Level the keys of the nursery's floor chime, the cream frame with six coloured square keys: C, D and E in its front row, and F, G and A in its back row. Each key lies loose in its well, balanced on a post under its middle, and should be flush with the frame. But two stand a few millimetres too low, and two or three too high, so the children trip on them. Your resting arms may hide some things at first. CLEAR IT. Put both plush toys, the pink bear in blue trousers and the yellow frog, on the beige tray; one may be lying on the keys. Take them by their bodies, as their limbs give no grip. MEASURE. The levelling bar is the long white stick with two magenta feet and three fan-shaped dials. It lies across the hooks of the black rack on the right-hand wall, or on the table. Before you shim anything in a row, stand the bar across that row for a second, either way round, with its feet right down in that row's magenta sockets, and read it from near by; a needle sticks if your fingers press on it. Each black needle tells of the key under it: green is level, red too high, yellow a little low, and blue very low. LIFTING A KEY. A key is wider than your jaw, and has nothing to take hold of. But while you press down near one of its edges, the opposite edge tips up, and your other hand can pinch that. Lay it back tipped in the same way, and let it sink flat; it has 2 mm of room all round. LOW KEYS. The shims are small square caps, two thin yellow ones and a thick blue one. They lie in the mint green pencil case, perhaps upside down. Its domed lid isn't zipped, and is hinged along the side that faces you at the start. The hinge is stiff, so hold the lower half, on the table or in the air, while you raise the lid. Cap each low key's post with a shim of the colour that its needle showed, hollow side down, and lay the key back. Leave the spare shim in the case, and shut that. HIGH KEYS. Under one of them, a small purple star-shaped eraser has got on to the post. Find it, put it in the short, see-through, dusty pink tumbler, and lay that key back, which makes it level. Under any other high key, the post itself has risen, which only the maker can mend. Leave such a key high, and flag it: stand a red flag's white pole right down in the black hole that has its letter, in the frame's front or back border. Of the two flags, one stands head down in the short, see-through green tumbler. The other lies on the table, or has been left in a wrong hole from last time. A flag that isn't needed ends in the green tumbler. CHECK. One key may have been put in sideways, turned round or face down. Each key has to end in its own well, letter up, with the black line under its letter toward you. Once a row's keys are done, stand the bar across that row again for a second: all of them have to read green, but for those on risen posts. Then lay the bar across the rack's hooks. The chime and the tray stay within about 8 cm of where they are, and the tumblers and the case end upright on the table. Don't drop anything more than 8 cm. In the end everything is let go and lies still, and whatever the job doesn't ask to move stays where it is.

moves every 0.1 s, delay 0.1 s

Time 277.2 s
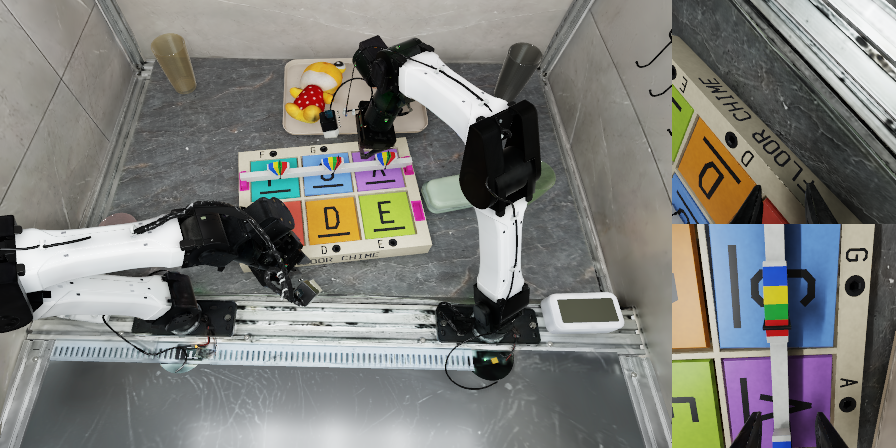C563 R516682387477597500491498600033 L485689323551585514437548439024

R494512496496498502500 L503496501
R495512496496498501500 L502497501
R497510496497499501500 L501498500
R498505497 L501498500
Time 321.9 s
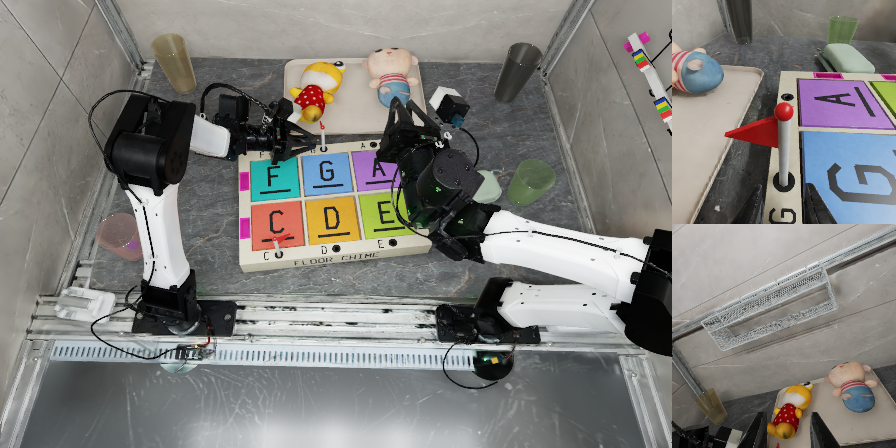C563 R528627371486489598591539517027 L488691401595527515516499401023

hold
hold
hold
hold
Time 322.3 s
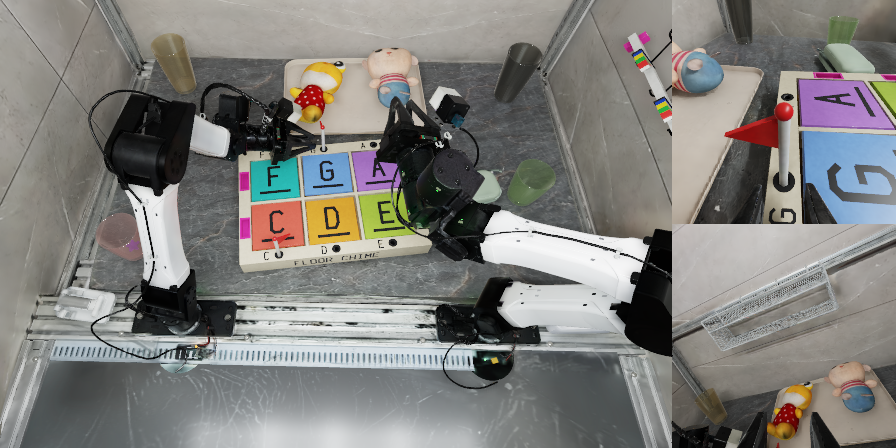C563 R528627371486489598591539517027 L488691401595527515516499401023

hold
hold
hold
hold
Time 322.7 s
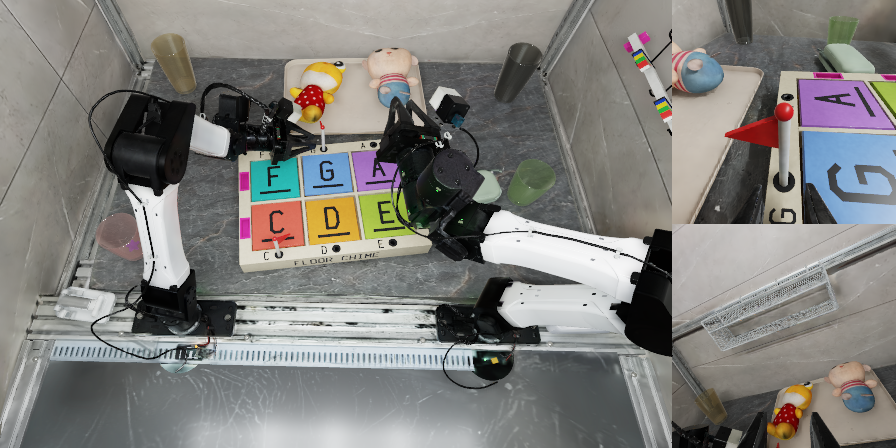C563 R528627371486489598591539517027 L488691401595527515516499401023

done
